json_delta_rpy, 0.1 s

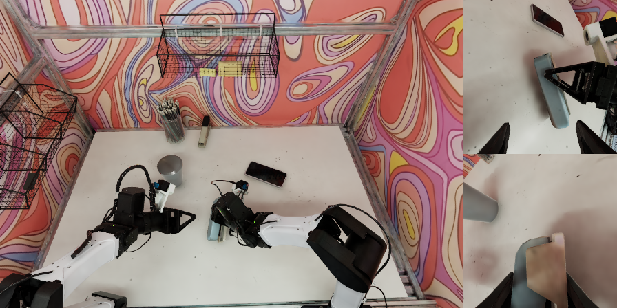R 315 23 50, 63 41 -66, -6 -82 -56, 50. L 271 135 97, 41 -74 -54, -43 -67 60, 69. Camera -103 -13 864, 63 0 -78, -1 -100 -1

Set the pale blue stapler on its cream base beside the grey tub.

{"right": {"position": {"x": -2.0, "y": -1.6, "z": -4.2}, "rotation": {"roll": -0.6, "pitch": 0.5, "yaw": 0.1}, "grip": 0.11}, "left": {"position": {"x": 2.9, "y": -7.3, "z": -3.9}, "grip": 0.73}}
